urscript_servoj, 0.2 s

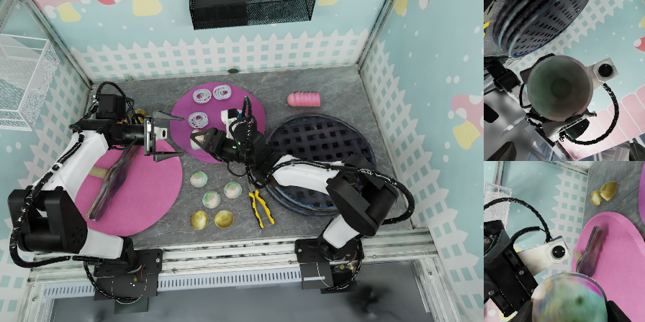R joints 46 89 46 32 -16 72, 295 62 206, 46 86 -20, 13 -29 -95, 57. L joints -6 86 65 -42 76 -79, 286 111 247, 1 -98 -21, 78 -12 61, 90. Camera -139 -50 899, 46 -1 -89, -6 -100 -2
servoj([0.8073, 1.5592, 0.8033, 0.5504, -0.2874, 1.2565]) # right
rq_move(98) # right
servoj([-0.1129, 1.4966, 1.1339, -0.7398, 1.3330, -1.3736]) # left
rq_move(9) # left

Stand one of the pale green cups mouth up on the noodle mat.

servoj([0.8069, 1.5330, 0.8021, 0.5833, -0.2953, 1.2491]) # right
rq_move(131) # right
servoj([-0.1155, 1.4915, 1.1298, -0.7246, 1.3310, -1.4110]) # left
rq_move(6) # left
